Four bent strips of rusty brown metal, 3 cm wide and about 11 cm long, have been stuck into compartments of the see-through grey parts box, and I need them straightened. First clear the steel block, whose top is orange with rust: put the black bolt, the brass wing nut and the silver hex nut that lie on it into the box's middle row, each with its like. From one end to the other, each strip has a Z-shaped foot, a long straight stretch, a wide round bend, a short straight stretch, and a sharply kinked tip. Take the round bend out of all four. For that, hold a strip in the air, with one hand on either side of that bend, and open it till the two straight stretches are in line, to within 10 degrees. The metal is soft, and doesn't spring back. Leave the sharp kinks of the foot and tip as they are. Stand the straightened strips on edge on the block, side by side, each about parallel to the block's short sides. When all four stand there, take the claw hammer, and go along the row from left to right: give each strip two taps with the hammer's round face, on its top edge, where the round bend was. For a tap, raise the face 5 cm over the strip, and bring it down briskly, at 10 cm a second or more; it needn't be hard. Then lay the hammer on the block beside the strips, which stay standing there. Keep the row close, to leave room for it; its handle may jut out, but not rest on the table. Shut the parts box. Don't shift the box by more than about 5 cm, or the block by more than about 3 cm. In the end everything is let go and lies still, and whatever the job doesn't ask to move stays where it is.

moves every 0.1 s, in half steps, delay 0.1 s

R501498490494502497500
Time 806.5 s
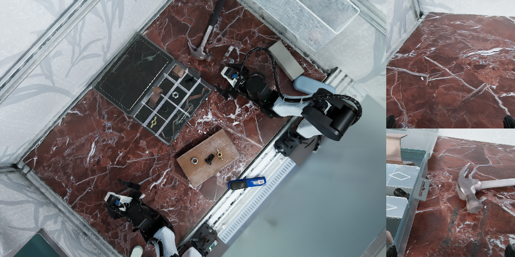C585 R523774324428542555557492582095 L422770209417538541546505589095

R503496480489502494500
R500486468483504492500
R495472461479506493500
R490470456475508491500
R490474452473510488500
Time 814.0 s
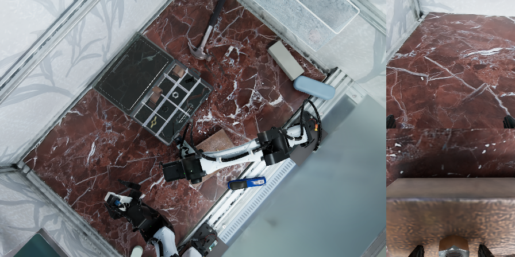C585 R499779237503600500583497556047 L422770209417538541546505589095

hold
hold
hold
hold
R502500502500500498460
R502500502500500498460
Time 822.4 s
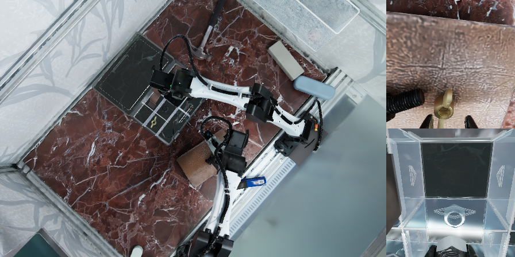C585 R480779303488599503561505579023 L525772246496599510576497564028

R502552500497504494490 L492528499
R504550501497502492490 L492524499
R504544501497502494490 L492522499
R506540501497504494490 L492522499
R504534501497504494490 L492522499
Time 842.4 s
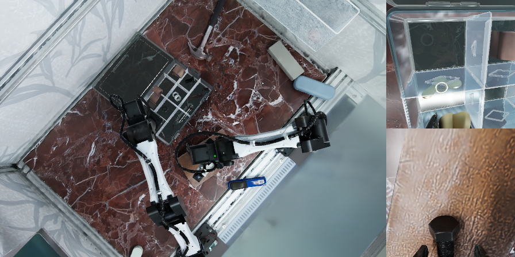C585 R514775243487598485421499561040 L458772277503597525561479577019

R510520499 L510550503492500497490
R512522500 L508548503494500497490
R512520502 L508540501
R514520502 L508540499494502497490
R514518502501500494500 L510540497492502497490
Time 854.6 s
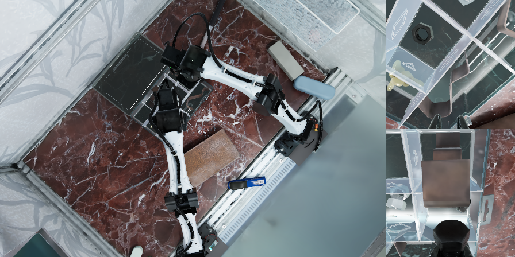C585 R495770317498600504561498579015 L477768276496600505600504500014

R494526497507500507490 L504546470478496495500
R492506501507500509490 L506530471482496498500
R494508503505500509490 L503526480490496499500
R495510505503502506490 L501516494
R497508504503502506490 L499516496
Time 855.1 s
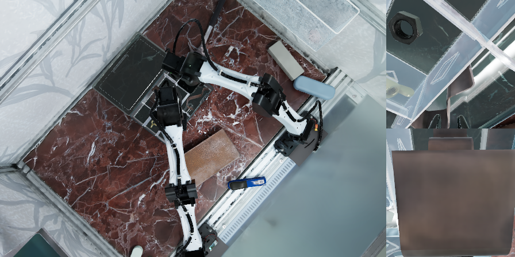C585 R495778316499600505561497579016 L478777273498600494600502500014

R499508504 L497502506506496501500
R499510504 L497492510512496502500
R501510504 L499492506510496499500
R504508503 L499488506510496499500
R504508503 L499490506508496499500
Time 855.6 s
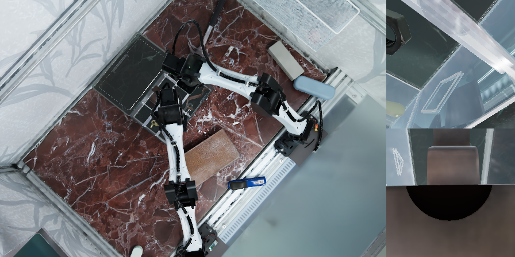C585 R494781316497600506561497579016 L478783272497600493600503500014

R504510503 L500494502506496499500
R504512503 L500500500
R504512503
R506510503
R506510501
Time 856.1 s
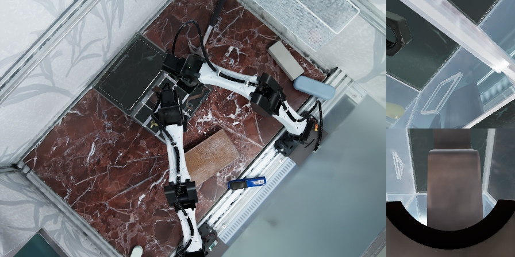C585 R493782316496600506561497579016 L478783273497600495600503501014

R508510501
R508508501
R506508501 L500498498498498500494
R508506501 L501496496498500500494
R510502499 L501496496
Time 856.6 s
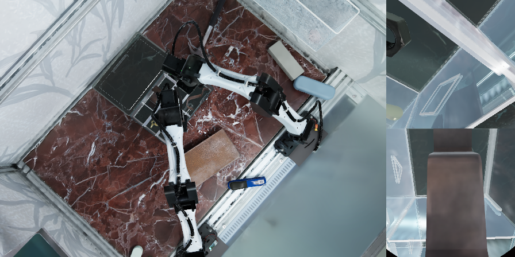C585 R493783317496600506561498579016 L478783273497600496600503501011

R510500499
R510498497
R511498495
R509498495
R508496497
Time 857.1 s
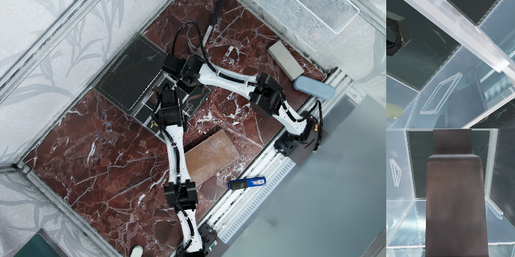C585 R493783317495600507561498579016 L478783273497600496600503502007

R508496497
R508498497
R507498495
R507498495
R506498497
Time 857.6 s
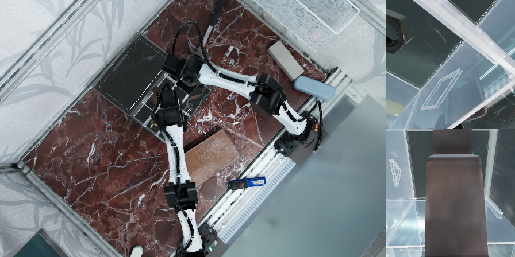C585 R493783317495600507561498579016 L478782273497600495600503502007

R506498497
R506498497
R504498497
hold
hold
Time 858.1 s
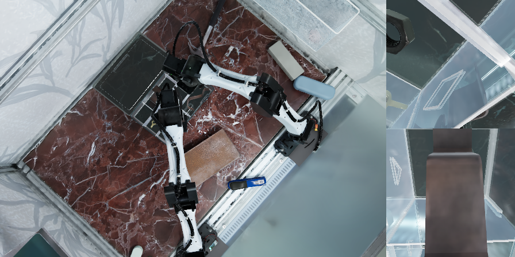C585 R494783316496600506561498579016 L478782273497600496600503502007

hold
hold
R500500502500498498514 L500502500500500500493
R500500500500498498510 L500502500500500500493
R500500500500498498508
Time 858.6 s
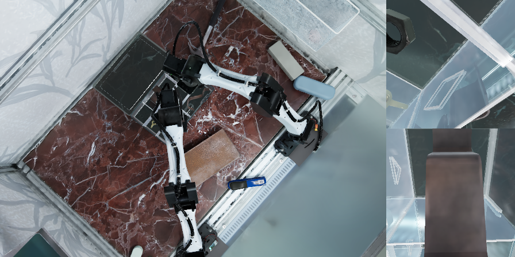C585 R494783317497600507562497579021 L478782273497600495600503502002

R494502497
R494500497
R494502499
R494490497 L500492500502498502498
R496480497500500500500 L502482500504494503498
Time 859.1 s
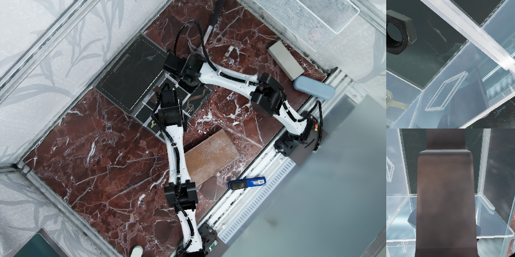C585 R495782317498600506561496579025 L478782273497600495600503502002

R496452497 L502456500509490507498
R495428495 L500428500515484512498
R491416495503502510500 L500398500520480517498
R489414494504504517500 L503374506526480520498
R502420484504514527524 L505374507526480520498
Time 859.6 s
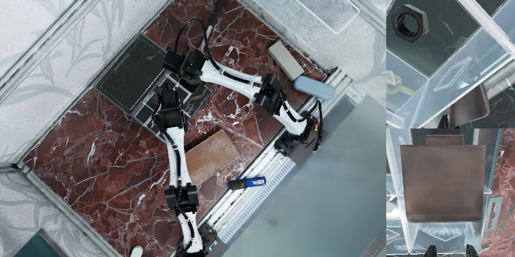C585 R498773315502600504561495579025 L478777272494600499599506508002

R507416475507522541524 L504384503524480517498
R513422461507528551513 L504410501519480509498
R502428458508532560500 L504424497516480500498
R476448471509528556500 L504438497515482496498
R468458469509530556500 L515446494514480486498
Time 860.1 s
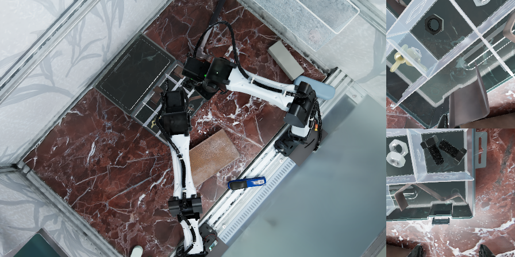C585 R510759305490599505568503573048 L480764273488599507598510518002

R467462463509530556500 L527448494513476476498
R473466464507528551500 L529452494514478474498
R469452462508530558500 L531454492512476469498
R463446459508532562500 L531454494513474465498
R465452463509530556500 L527456492510474467498
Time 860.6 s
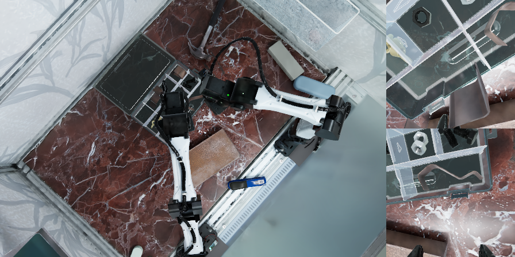C585 R515754293472596508575516564048 L485761273500600509596497529002

R463450459508532558500 L527460492509474465498
R461448457510534560500 L531460494507474463498
R465452459508532558500 L529462496507476465498
R464446455508534560500 L531458498507476465498
R462444455506536563500 L532456500507474463498
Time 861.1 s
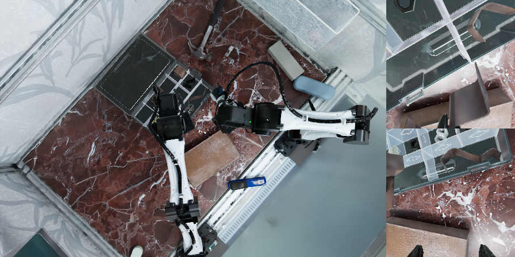C585 R519750279455588515576529558048 L488759272518598512588479542002

R462448455506534561500 L530456500507476465498
R463450457504536563500 L534452503507472461498
R461450462503536565500 L536450505507472461498
R461454473500532559500 L533450506509476465498
R459454487497528552500 L537446513509474463498
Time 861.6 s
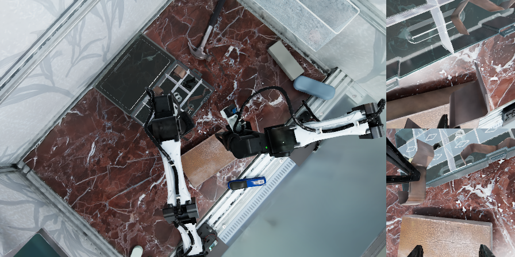C585 R521748265440576524573540554048 L493757272534593514575464555002

R458454496496526546500 L538444515509474463498
R460458497497520540500 L538444517509476463498
R462462499495516536500 L534446515509478465498
R464464501496514532500 L530448514510478467498
R465466503494512529500 L527450512510480469498
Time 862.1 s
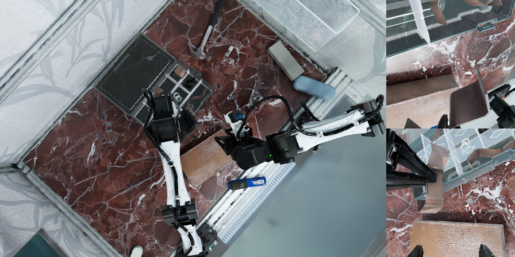C585 R521747263435570530573547551048 L499754274548586519559452565002

R466468501494510527500 L524448513510480471498
R466468501494510527500 L518448515513486478498
R466468501494510527500 L517452512510480469498
R468470500495508526500 L515452510509476461498
R470472496495506524500 L511454510508470453498
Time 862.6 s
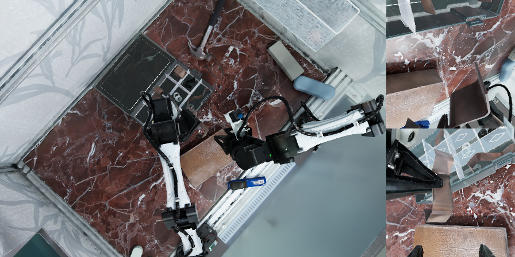C585 R520746264433567532572549549048 L502753275557579524545446571002

R474476495495504520500 L508450513509466449498
R481480493496502516500 L510448515509466447498
R485486494497500510500 L510444517511468449498
R491492495 L510444517512476457498
R496496497 L508446515513482465498
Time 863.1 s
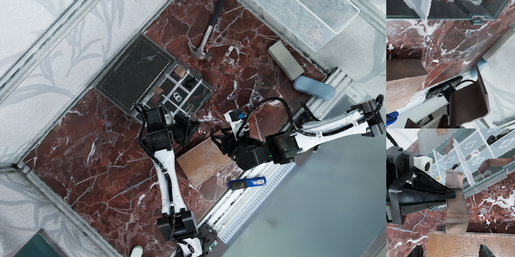C585 R516743264428562533569556546048 L502754274568565534514443581002

L508446515515490476498
L507450509514496484498
L507450507514498488498
L506452503513500490498
L506454503513500492498
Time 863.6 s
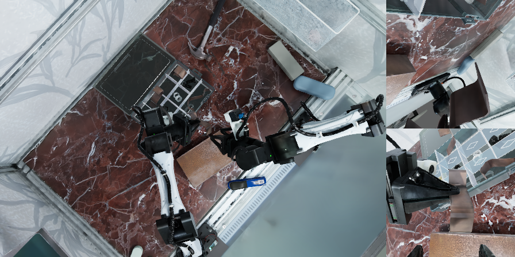C585 R516742264428561532568557545048 L502752275572558539504442581002

L506460501513500494498
L504474501509500495498
L502492500
L500504502
L498510500
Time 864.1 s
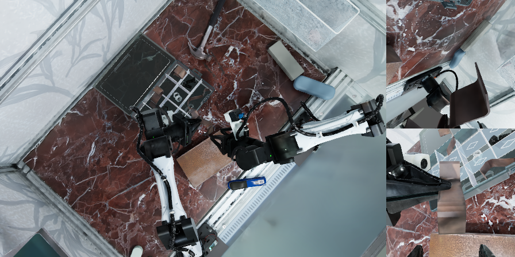C585 R516742264428561532568557545048 L503746276573553542501436577002

L498510500
L498510500
L500508500
L500508500
L500508500
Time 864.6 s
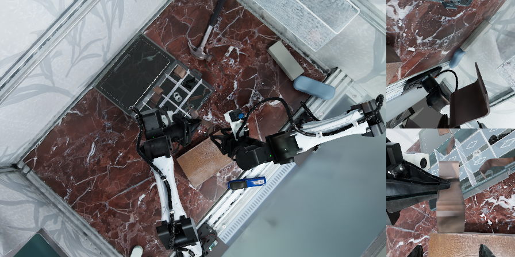C585 R516743264428561532569557546048 L503746275574553542501437577002

L500506500
L500506500
R492502503500498502500 L500506500
R485508508499494504500 L500506500
R474516511499494504500 L500504502
R468526514 L500504502
R464536511 L500504502
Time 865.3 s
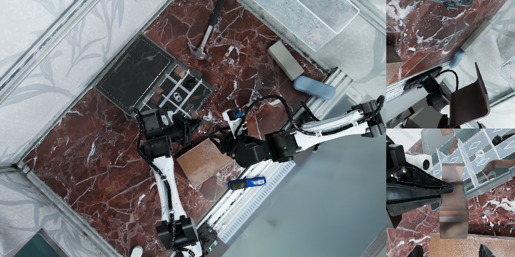C585 R515742264427561531567557547048 L503746275574553542501437577002

R462538511 L500504502
R473528506 L500504502
R481518504 L500504502
R488514502 L500504502
R492514503
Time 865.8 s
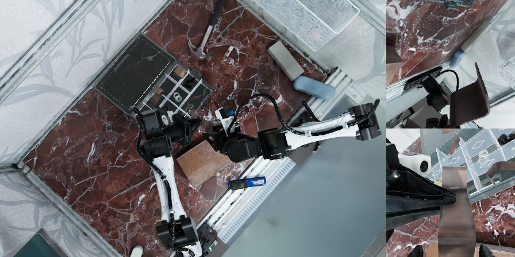C585 R509746266427561529567557548048 L503747275574553542501437578002

R493518505
R497518504500502502460
R497516504500502500460
R492506497499500504471
R492504499499500504472
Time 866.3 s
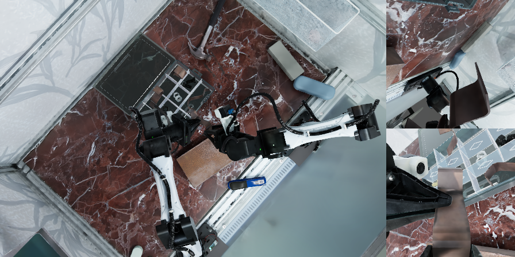C585 R509748267427562530568556548029 L502747275573553542500437578002

R494504499499500504472
R494504497
R496502497496498501490 L502496500502502500498
R499500496494496499490 L502494500504506503498
R501500496489490494490 L504492503509510505498
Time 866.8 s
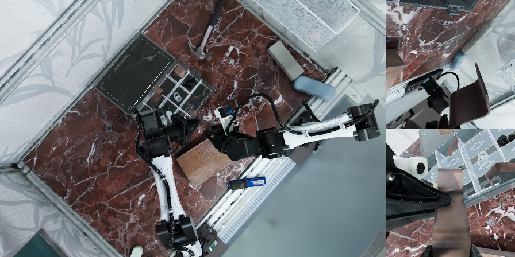C585 R509748267427561530567557548029 L501747276573554543501437578002

R503498490483484490490 L505490505517516510498
R506498489478478483490 L507488505522522513498
R510494485472472480490 L510482503528528516498
R512492483471470476490 L512480504532530518498
R515494480469468476490 L514482502534532521498
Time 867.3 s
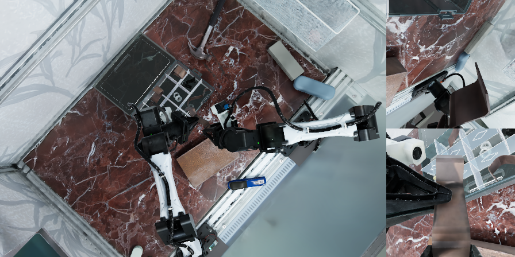C585 R508748268428567519566558547029 L500747277572556542512432572002

R517496478467468473490 L516484500534534521498
R517498478465468473490 L516486500533534523498
R519498478465468473490 L518486500533534523498
R521496477465468473490 L518486498533534523498
R523494479465470473490 L520486499532534520498
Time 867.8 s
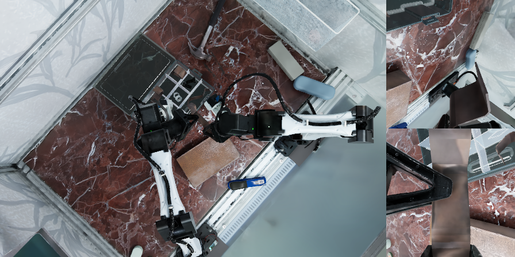C585 R508748267436577495566558548029 L500745278571558540531423556002

R523494481467472473490 L523486497532534520498
R523494481473476478490 L521488497526530518498
R523494481476480483490 L521490495520524513498
R522494483484488486490 L521490497513518508498
R520494485487492490490 L519492496509514505498
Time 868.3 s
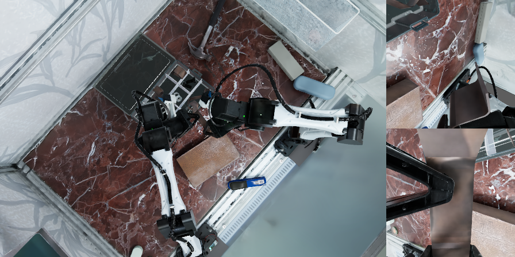C585 R509747267446581477566558549029 L501744279570560539546421540002

R518492486491494493490 L515492496508510503498
R518494486491494493490 L515492496506508501498
R518494488493494493490 L514492498504506501498
R514494488493496493490 L510492497504506501498
R509494491497496496490 L506492499
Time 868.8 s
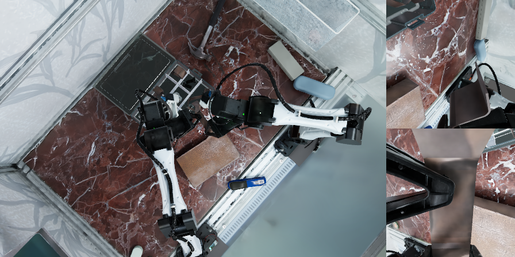C585 R511747266449582473567558547029 L503744279571560537549421536002

R505496495 L502494500
R504498497
R503500496
hold
hold
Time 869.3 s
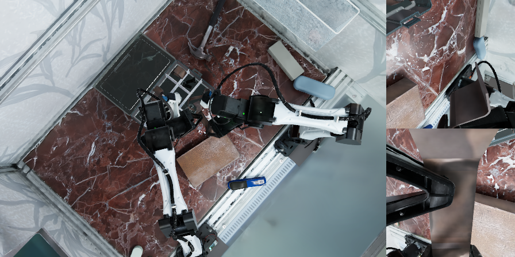C585 R511747266450582472567557547029 L504743278571560536550420534002

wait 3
R500500498500498500520
R500500498500498500520
R500500498500498500518
R499502504 L498504500
R499502508502506500500 L498504500
R499502508502506498500 L498504500
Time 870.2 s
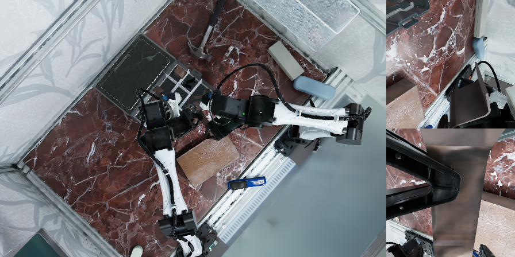C585 R512746264451581469565558549048 L504742279571560537550420533002

R499502508502506498500 L498504498
R507494511502506498500 L498504498
R515484512 L498504498
R526466518502504498500 L498506498
R533448525506502501500 L499506496
R534452531516498502500 L487514490493500505498
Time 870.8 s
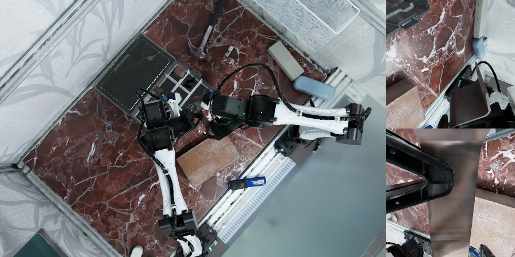C585 R513745265452583470567556548048 L504742279571560537550420533002

R534466535526496501500 L474520482491500509498
R528496548536494499500 L469536460483500522498
R522516565543492496500 L462550440475500533498
R514516558535494497500 L467546445478498531498
R501518565533496498500 L487534430477498533498
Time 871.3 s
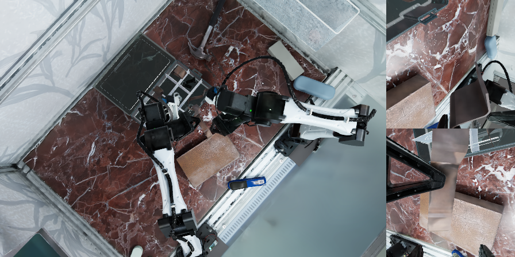C585 R517741271453586481565549559048 L501749275567567532556426538002

R489522567533496496500 L504518422481500534498
R480528576533496496500 L515508415483500536498
R465528582534496499500 L527508421485500538498
R454520587534496501500 L530516423483498538498
R448514590536496505500 L528522423481496538498
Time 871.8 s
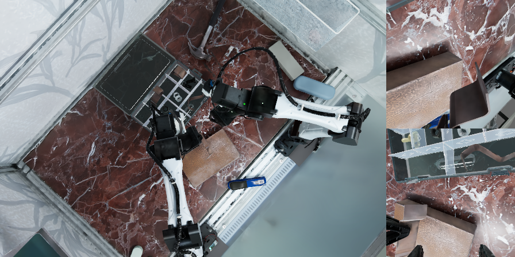C585 R515747282457590494565535568048 L505755260555581520568443546002

R458506569529498506500 L511516447486494530498
R458508571528498504500 L499510460486492530498
R452510574530500504500 L492508467486492532498
R442516589532500504500 L496510457481492536498
R456514575528500504500 L497506459482494532498
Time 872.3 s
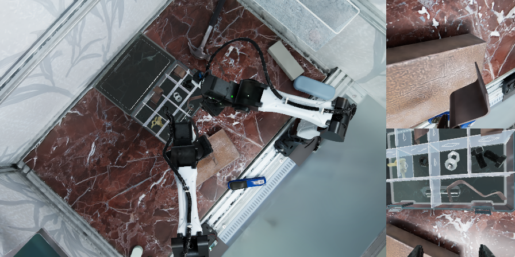C585 R506751294457590507563524574048 L510759251541590512576459550002

R455514577528502504500 L493498463480494532498
R453508578530502504500 L484496470477492533498
R448510584530502504500 L481492475477492533498
R457514579528502504500 L483494480480492532498
R467512568526504503500 L481504477476492529498
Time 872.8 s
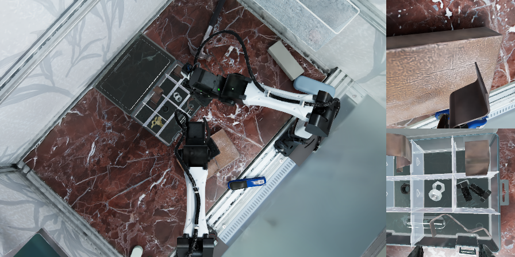C585 R498756305458589519562513577048 L512759249528596505581474553002

R474506559524504505500 L481508475476492529498
R475500553522504505500 L480504481478494527498
R477500549520504505500 L483502480481494524498
R482500546518504504500 L482500481483494522498
R484500542516504504500 L483500480483494520498
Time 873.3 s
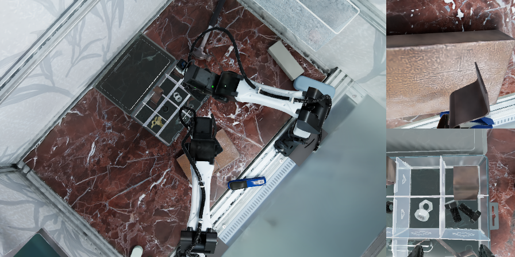C585 R494759312458587527562505578048 L512759249518598498582486555002

R488498541514504504500 L484500482485496520498
R489502539512506504500 L486500484485496520498
R489504539512506504500 L486500484485496520498
R490502533510506503500 L486500484485496518498
R492498529510504503500 L484500482488496517498
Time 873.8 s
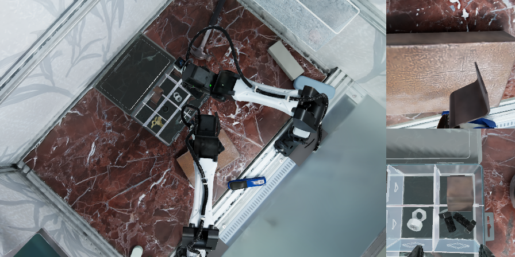C585 R492761315458585531562502579048 L513759249513599495582492556002

R495494526508504503500 L484500482488496515498
R497492526508504503500 L484500482490498513498
R497492524506504503500 L484500484490498511498
R497494524506506503500 L488500486493498509498
R497494520506504503500 L491500491493498507498
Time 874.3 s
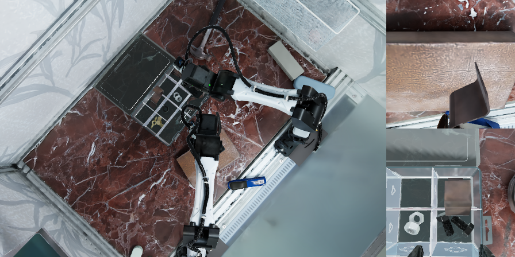C585 R492761316458585533562501578048 L511759248509599492582497557002

R498498512 L495500493
R499500504
hold
hold
R502504498
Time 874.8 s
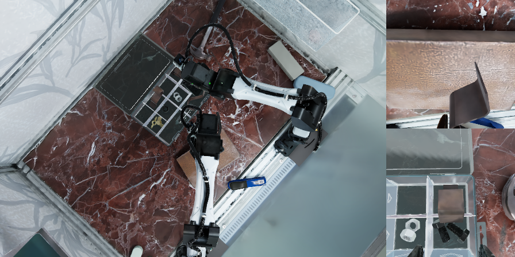C585 R491760319457583535563500577048 L510759247506599490582501558002

R502504498
R502504498
R502504498
R502504498
R502504498
R502504498
R496512503 L502512502
R489520509500498498500 L502522502
R482534516 L502538502
R477534519502496500500 L502546502
R478520515 L503538504
R476512513501498504500 L503532508
